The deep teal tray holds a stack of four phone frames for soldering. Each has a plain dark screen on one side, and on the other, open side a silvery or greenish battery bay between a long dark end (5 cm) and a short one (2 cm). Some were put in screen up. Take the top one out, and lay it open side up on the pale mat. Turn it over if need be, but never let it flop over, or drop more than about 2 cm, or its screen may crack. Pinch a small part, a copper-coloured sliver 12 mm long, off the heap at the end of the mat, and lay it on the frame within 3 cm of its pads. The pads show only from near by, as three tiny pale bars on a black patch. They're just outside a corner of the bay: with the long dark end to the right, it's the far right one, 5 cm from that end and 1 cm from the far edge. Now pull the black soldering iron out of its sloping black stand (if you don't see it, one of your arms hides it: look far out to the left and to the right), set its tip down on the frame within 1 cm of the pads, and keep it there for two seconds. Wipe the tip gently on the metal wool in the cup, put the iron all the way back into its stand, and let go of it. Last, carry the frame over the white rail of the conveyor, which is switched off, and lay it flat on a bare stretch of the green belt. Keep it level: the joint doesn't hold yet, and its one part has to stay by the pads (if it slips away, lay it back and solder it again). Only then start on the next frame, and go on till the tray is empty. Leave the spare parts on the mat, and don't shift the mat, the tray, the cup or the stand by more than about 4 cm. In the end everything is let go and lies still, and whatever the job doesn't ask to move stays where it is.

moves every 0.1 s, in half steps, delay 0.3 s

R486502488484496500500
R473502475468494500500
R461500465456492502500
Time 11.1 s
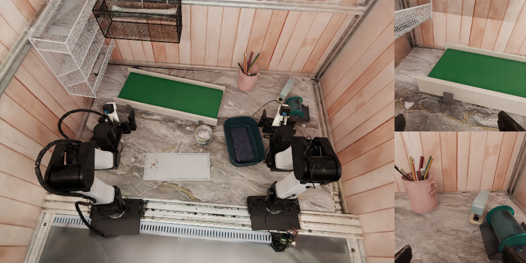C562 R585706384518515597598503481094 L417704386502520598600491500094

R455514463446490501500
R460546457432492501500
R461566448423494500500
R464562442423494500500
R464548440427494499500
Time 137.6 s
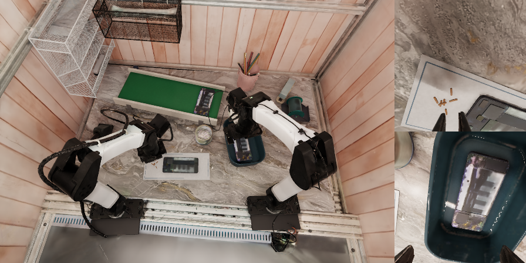C562 R544709352499600500596501527090 L452728340497600501591502541014

R518520498500510498500
R516518502500510498500
R515516504502510500500
R513518506502508500500
R515520504500508498500
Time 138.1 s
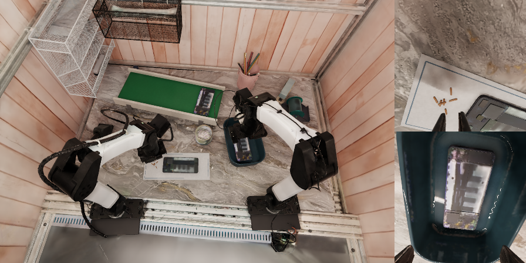C562 R549711352500600498598500519090 L452728340497600501591502541014

R511512505502508500500
R509508505500506498500
R508506503
R508504503
R508504503
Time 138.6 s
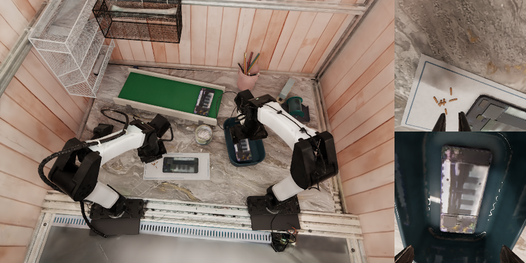C562 R550713352500600498599500517090 L452728340497600501591502541014

R508504503
R506504503
R504504501
R502504500
R502504500
R502504500
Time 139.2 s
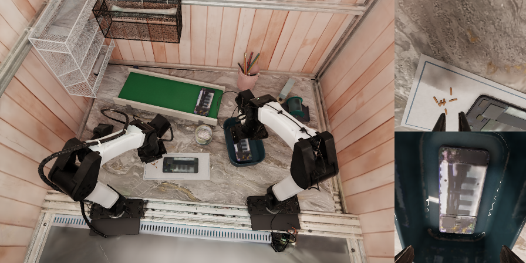C562 R550714352500600499599500515090 L452728340497600501591502541014

R502504500
hold
hold
hold
hold
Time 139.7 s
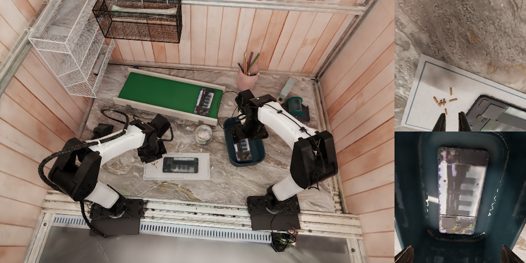C562 R550714352500600498599500514090 L452728340497600501591502541014

L497510508
L496520515502500500500
L496522517
L498520518
L501516520506502497500
L499516520506500497500
L498512516
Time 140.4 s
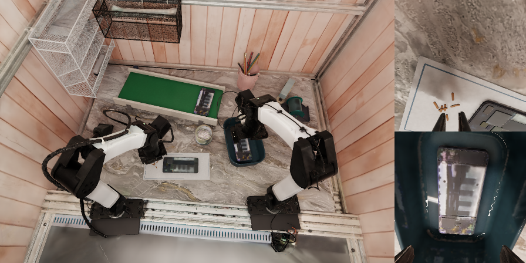C562 R550714353500600498599500514090 L452731340496600499591504540014

L498512514
L498512512
L497516510502500500500
L497512510
L498506512
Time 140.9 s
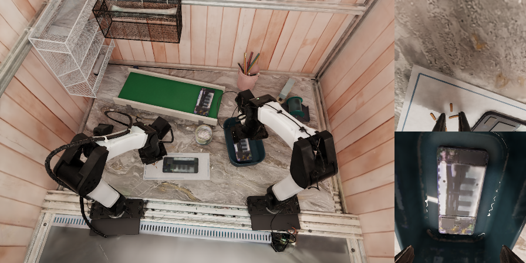C562 R550714353500600498599500514090 L452734341496600499591504540014

L497506510
L497506510
L497506510
L497506510
L497504510
L497504506
L497504506
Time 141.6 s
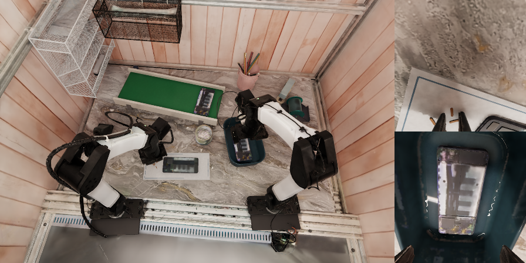C562 R550714353500600498599500514090 L452735340496600499592504540014

L497504506
L497504506
L497504506
L497504506
L497504506
L497504506
L497504506
L497504506
L502482516506498499500
L507462523508498497500
L509432511508498497500
L512404499506500499500
L504426487
L498458486
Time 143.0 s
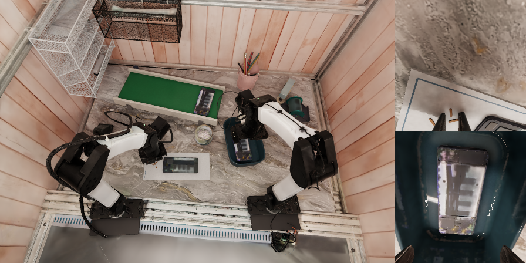C562 R551714353500600498599500514090 L452734342497600499591503540014

L492490483
L494502487499498504500
L495506489
L497508492
L499508494500498502500
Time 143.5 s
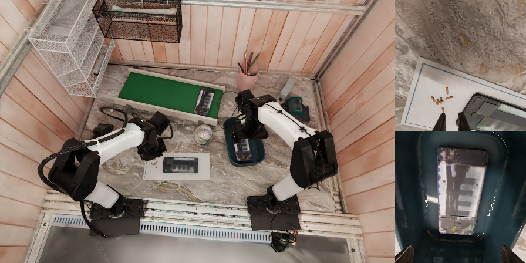C562 R551714353500600498599500514090 L453726342498600501592501540014

L502504498
L504498501
L504494501
L504492500
L504492500
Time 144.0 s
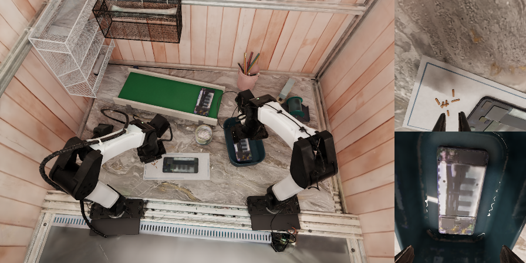C562 R551714353500600498599500514090 L452729340497600499592503540014

L502492500
L502492500
L500492502
L500492502
L500494502
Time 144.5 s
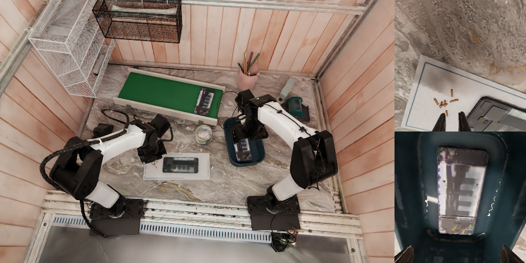C562 R551714353500600498599500514090 L452729340497600499592503540014

L500494502
L500494502
L500496500
hold
hold
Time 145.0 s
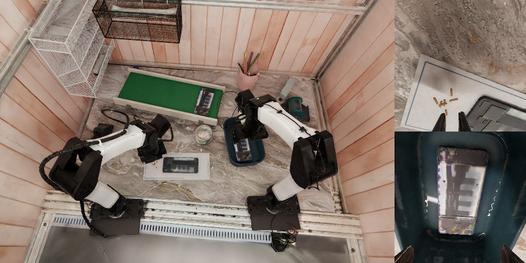C562 R551714353500600498599500514090 L452728340497600500591503541014

hold
L499510510
L498518516502500500500
L496522519
L498528516
L494532513
L493534509
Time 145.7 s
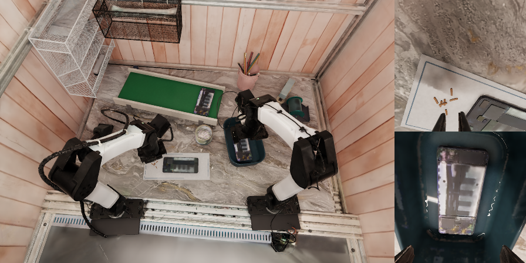C562 R551714353500600498599500514090 L452728341497600501591503541014

L491530505
L492530501
L490530499
L490534497
L490530497
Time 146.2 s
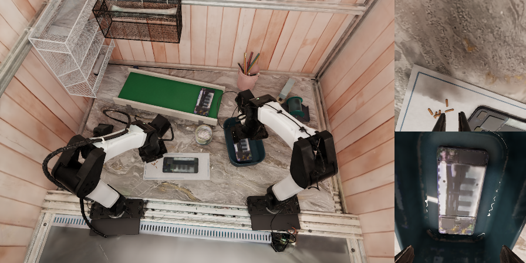C562 R551714353500600498599500514090 L453731342497600502591502541014

L492524501
L492520501
L492518501
L490518499
L490518499
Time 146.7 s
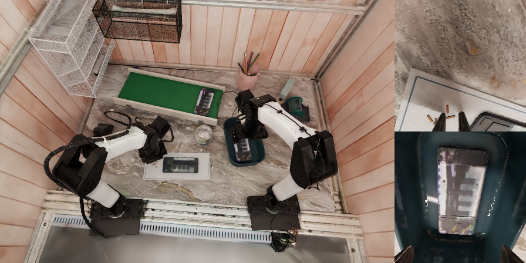C562 R551714353500600498599500514090 L452733342498600502591501541014

L492516497
L496510499
L500504500
hold
hold
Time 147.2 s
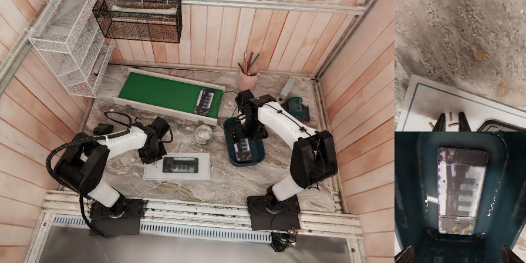C562 R551714353500600498599500514090 L451735342497600501591503541014

hold
L498504498
hold
L498504498
L498504498
L498504498
L498504498
L498504498498500500495
L498504498498500500495
L498504498498500502495
L500504498498500502495
L500504498498500500495
L500504498
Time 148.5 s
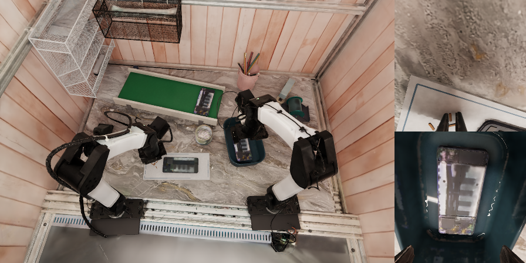C562 R551714353500600498599500514090 L451735342497600501592502540007

hold
L500502498
L507482509504498498508
L517460524509496495500
L526438515507494495500
L533418504507494495500
L550426478504494498500
L563440456500496500500
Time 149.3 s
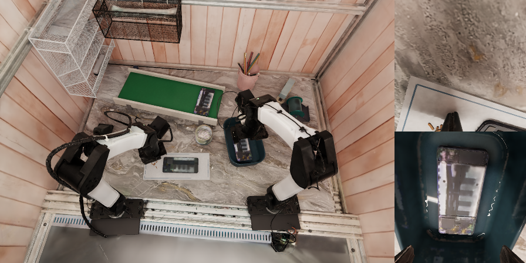C562 R551714353500600498599500514090 L452734343497600502592502540001

L566456447
L566464451496494500500
L567470455498492500500
L566474461498492500500
L549478470498492498500
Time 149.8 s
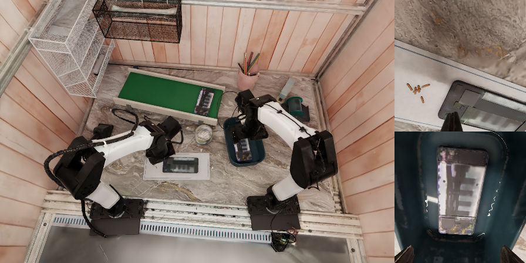C562 R551714353500600498599500514090 L462726339498600503592501538002

L532494480498490498500
L520506485498492498500
L521514487498494498500
L521510489
L515510490
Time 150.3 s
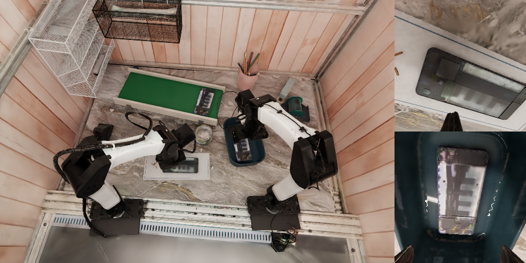C562 R551714353500600498599500514090 L472725333497600502592502539002

L511508491
L507510491500498498500
L507510491
L509510491
L509508491
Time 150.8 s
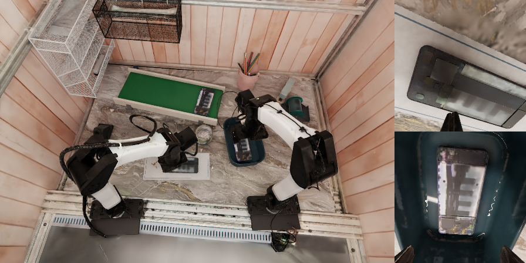C562 R551714353500600498599500514090 L473729332496600501592503540002

L509502493
L509498495
L509494495
L507494495
L507494493
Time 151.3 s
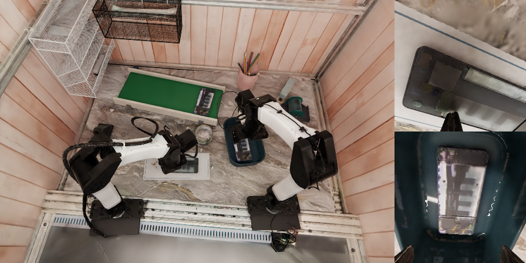C562 R551714353500600498599500514090 L472732331495600501592504540002

L505494493
L505494493
L503494496
L504494498
L502494498
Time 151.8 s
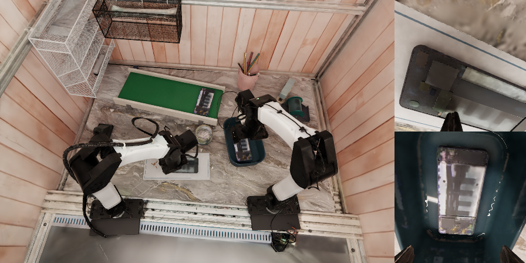C562 R551714353500600498599500514090 L473732331496600501592503540002

L502494498
L502494498
L502494498
L502494500
L502494500
L502494502
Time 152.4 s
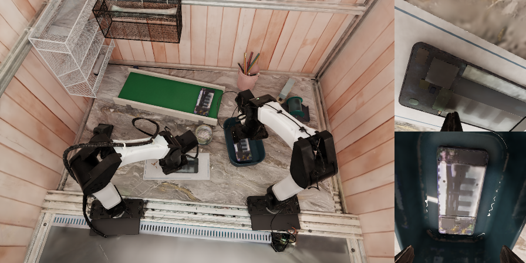C562 R551714353500600498599500514090 L473732331496600501591503541002

L502496502
hold
hold
hold
hold
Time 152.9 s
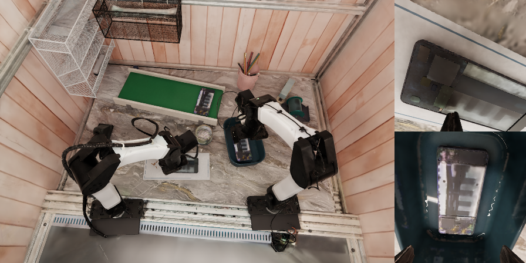C562 R551714353500600498599500514090 L473731330496600501591503541001

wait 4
L502506504500500500490
L505512505
L502518504
L500524504
L498524502
L496524500
L492522497497500504514
L489522495497500504510
L489522495497500504507
L489522495497500504500
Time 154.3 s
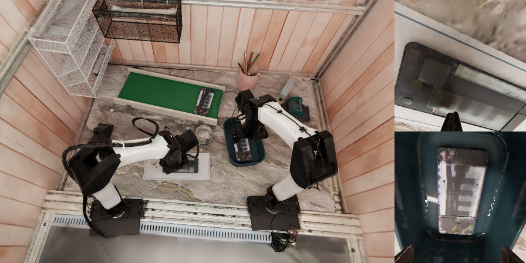C562 R551714353500600498599500514090 L475731331499600502591500541003

L491520495497500504500
L496512497
L509482507502502498500
L520458518507502493500
L510426515507508493537
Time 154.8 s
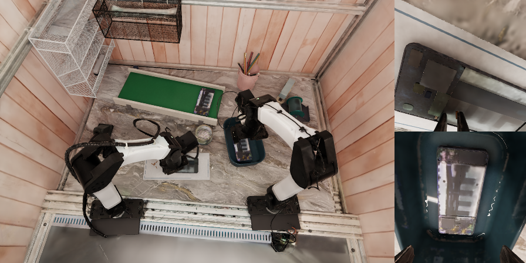C562 R551714353500600498599500514090 L474734331497600501591503541012

L498398512508514497537
L456386516512522499520
L422388524514528500500
L395418527515528506500
L390446524513528508500
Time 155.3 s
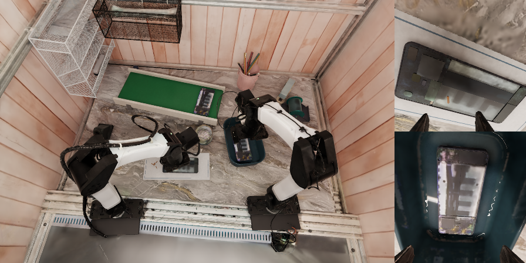C562 R551714353500600498599500514090 L476726333500600504593498537048

L393470517512530513500
L420484508507524511500
L427482513509524509500
L424480518511524507500
L408478522513524506500
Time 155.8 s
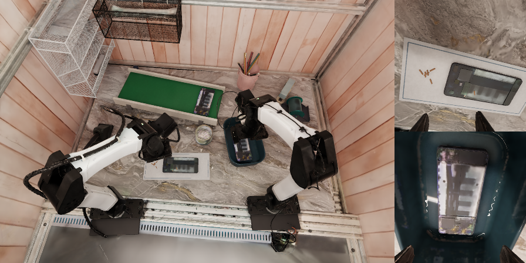C562 R551714353500600498599500514090 L460713338502599511597495526048

L431478515511520505500
L433480514511522505500
L428482517511522505500
L412480521513522504500
L437480514510520503500
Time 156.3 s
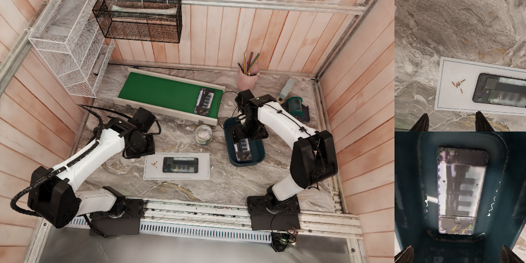C562 R551714353500600498599500514090 L446710342502599515599496517048

L443480513510522503500
L437482514510522503500
L422478520512520502500
L441480515512520500500
L446478517512522500500
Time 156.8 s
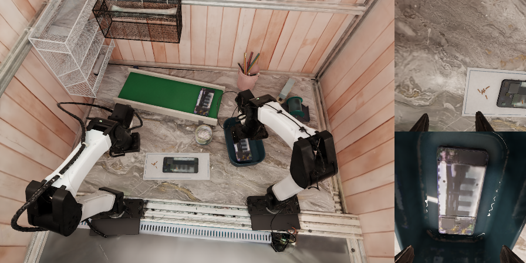C562 R551714353500600498599500514090 L432708346500598519599498510048

L440476522514522500500
L423470528516520502500
L443470527516520502500
L444468535518522502500
L438468538518522502500
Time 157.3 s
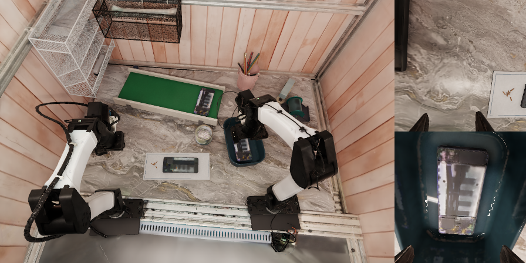C562 R551714353500600498599500514090 L416707347500598521600498506048

L421464542521520503500
L439466540519520504500
L440468540521522505500
L442470539521520503500
L437470540521516505500
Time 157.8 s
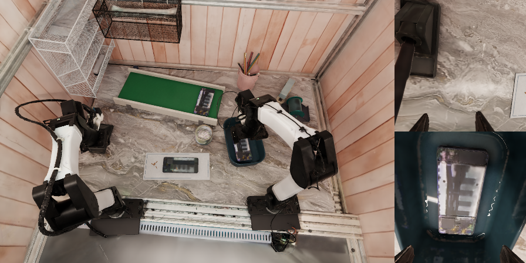C562 R551714353500600498599500514090 L402705350502597524600498500048

L443470541521516505500
L456472538519514506500
L472482534517512504500
L482490531514510502500
L487496528512508502500
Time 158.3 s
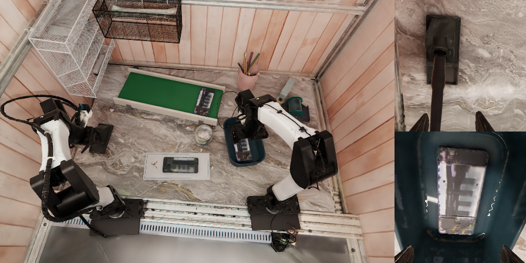C562 R551714353500600498599500514090 L392704354503596529600499493048

L487498528512504502500
L489500526512504502500
L491504521510502501500
L492508519508502501500
L494504517508502499500
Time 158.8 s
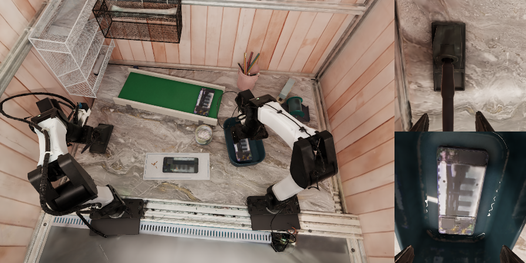C562 R551714353500600498599500514090 L389705356503595531599500489048

L494498515508502501500
L496494513510502501500
L496492513508502501500
L497492510508502499500
L497490510508502499500
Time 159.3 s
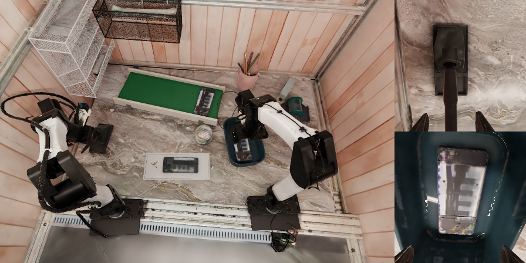C562 R551714353500600498599500514090 L388707358503595531599500489048

L497490510508500501500
L497492508506500501500
L499492506
L500494502
L500494500
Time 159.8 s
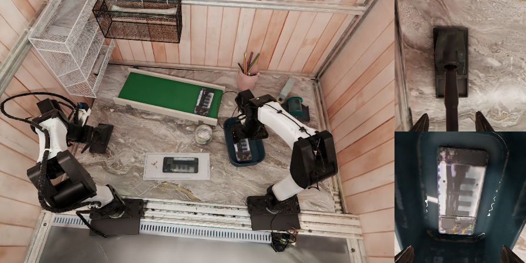C562 R551714353500600498599500514090 L388707359504594533599500488048

L500494500
L498494500
L500496500
hold
hold
hold
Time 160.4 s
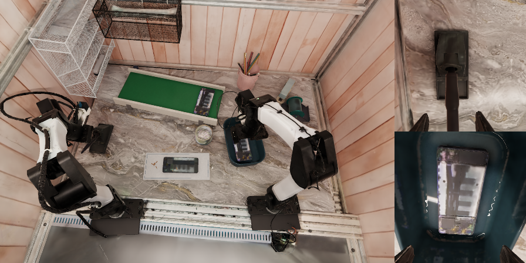C562 R551714353500600498599500514090 L388706359504594534599501488048

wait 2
L497522504
L493540509502498502500
L493544507
L497548508
L498544512
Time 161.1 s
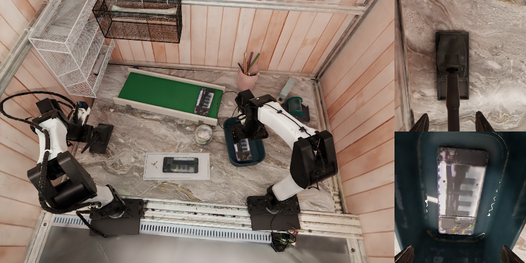C562 R551714353500600498599500514090 L388707360503593535599502488048

L500546512
L501538508
L501534506
L502532504
L504536501494498497500
